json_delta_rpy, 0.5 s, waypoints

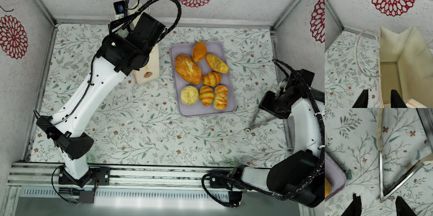R 281 -420 117, 18 -6 -98, -49 -87 -3, 44. L 442 121 319, 74 31 -60, 36 -93 -4, 29. Camera 35 1 874, 29 0 -96, 2 -100 1

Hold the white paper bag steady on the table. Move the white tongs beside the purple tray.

{"right": {"position": {"x": 18.3, "y": -11.4, "z": -88.4}, "rotation": {"roll": -0.6, "pitch": -0.1, "yaw": 1.0}, "grip": 0.47}, "left": {"position": {"x": 27.9, "y": 11.2, "z": -42.6}, "rotation": {"roll": 0.0, "pitch": 0.3, "yaw": 0.6}, "grip": 0.31}}
